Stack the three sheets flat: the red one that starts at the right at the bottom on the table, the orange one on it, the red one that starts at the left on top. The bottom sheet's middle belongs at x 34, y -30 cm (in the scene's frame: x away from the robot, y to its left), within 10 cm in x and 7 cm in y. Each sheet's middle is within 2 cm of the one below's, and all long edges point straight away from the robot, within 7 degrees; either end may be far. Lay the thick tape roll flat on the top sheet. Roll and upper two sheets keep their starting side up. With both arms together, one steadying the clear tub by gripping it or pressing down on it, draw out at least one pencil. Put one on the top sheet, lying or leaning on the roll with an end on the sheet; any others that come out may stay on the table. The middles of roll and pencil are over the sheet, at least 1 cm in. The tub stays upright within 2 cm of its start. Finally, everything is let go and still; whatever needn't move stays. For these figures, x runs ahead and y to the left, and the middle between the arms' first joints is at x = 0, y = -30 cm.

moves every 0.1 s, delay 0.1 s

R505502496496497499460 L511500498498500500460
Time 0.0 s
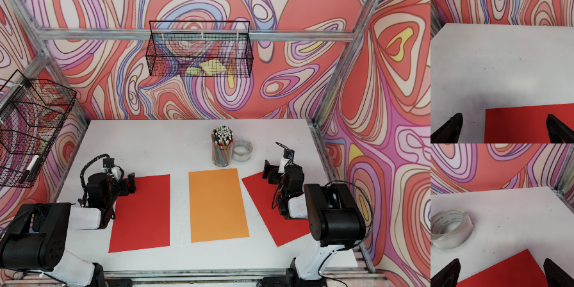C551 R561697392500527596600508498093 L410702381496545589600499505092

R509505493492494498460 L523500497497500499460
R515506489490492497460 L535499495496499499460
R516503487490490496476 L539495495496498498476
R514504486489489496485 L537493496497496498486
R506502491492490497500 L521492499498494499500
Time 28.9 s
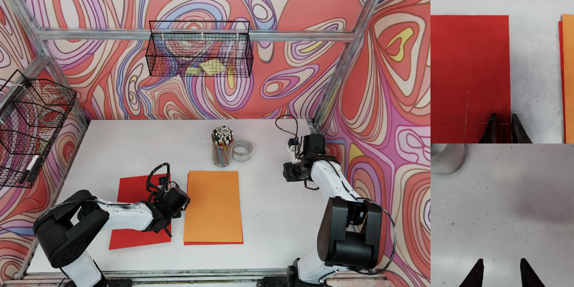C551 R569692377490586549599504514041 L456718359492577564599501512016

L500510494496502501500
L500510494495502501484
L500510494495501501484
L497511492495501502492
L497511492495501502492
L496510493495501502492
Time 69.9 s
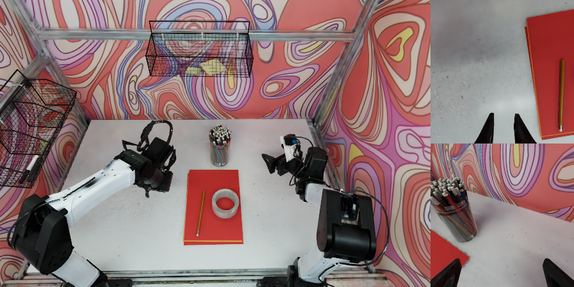C551 R553680395448522583585504552091 L454688362505594533598501482021

L500483512510499498500
L500483511510499498500
L500483511510499498500
L500484510508499498500
L501489507506500499500
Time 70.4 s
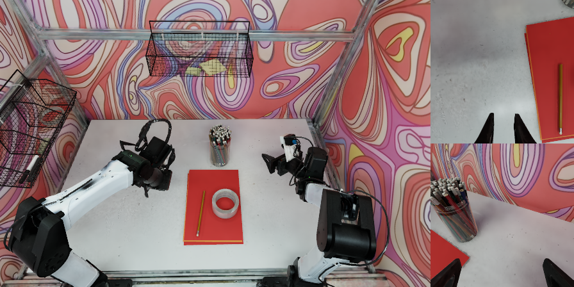C551 R553680395448522583585504552091 L454685364506592539599501483021

L501496504
L501499502
L501500501
L500500500
hold
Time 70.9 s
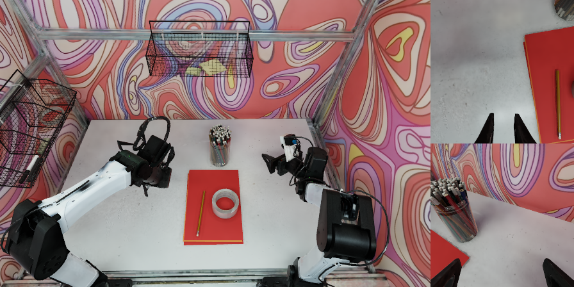C551 R553680395448522583585504552091 L454684365506591541599501483021

hold
hold
hold
hold
hold
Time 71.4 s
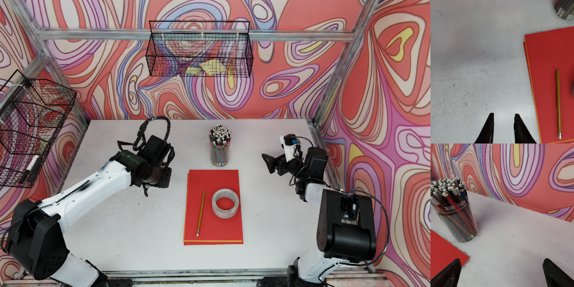C551 R553680395448522583585504552091 L454684365506591541598502483021

hold
hold
hold
hold
hold
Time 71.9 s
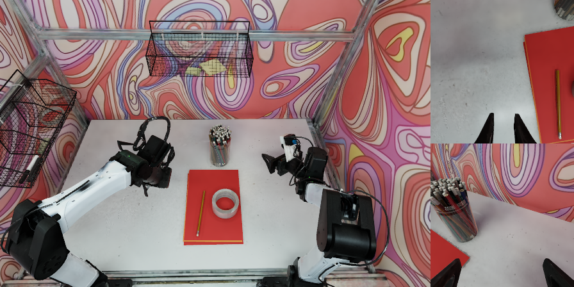C551 R553680395448522583585504552091 L454684365506591541598502483021

done
